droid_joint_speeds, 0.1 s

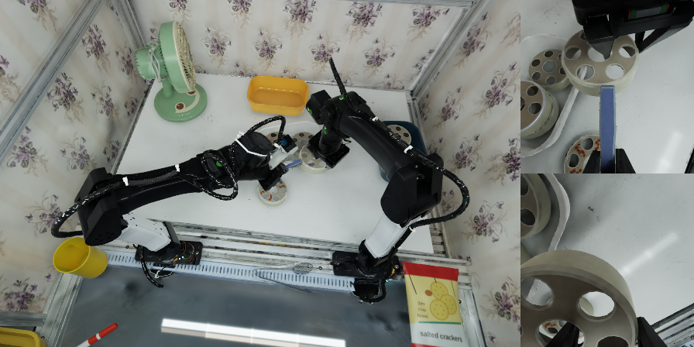R joints 28 100 89 -81 4 72, 273 -158 154, 3 -4 -100, -68 -73 1, 41. L joints -58 77 56 -18 2 0, 216 -31 191, 42 -65 -63, -84 -54 0, 10. Camera -196 8 894, 49 3 -87, 7 -100 0

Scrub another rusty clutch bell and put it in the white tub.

[-0.19, 0.58, 0.50, 0.22, 0.00, -0.27, 1.00, 0.37, -0.28, -0.17, -0.12, -0.05, -0.03, 1.00]
